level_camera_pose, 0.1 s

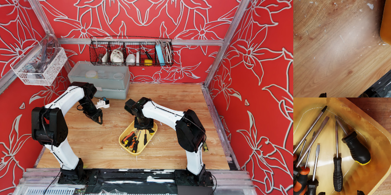R 1 743 406, 10 99 12, 99 -9 -4, 32. L -277 715 432, 27 94 -22, 76 -34 -56, 35. Camera 850, 1 75 66, 100 -1 0
R500686352510599512599491496032 L431679358527594478576466444035

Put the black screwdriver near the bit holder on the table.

R501688351513598512599487496032
